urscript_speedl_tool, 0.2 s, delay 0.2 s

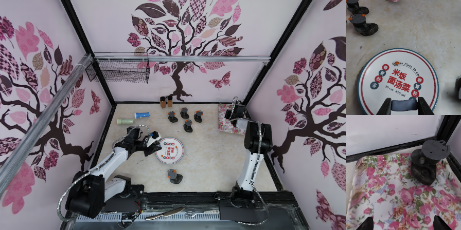R 470 830 696, 25 57 78, 95 0 -30, 66. L -78 768 384, 81 53 25, 33 -6 -94, 29. Camera 903, 1 78 63, 100 -1 0

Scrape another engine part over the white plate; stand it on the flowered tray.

speedl(in_tool([-0.080, -0.229, -0.113, 0.52, -0.01, -0.32]), a=5) # right
rq_move(72) # right
speedl(in_tool([0.000, 0.000, 0.000, 0.00, 0.00, 0.00]), a=5) # left
rq_move(255) # left
